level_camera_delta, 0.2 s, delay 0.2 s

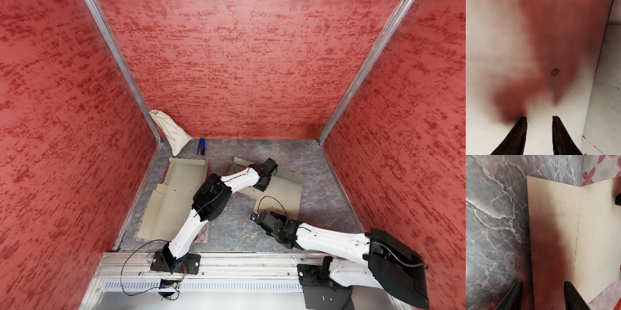R 199 775 234, 7 82 57, 32 -56 77, 40. L 185 779 430, 31 90 30, 46 -42 78, 25. Camera 800, 1 77 63, 100 -1 0

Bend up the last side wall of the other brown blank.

R524499512499499499501 L502530498498502501499
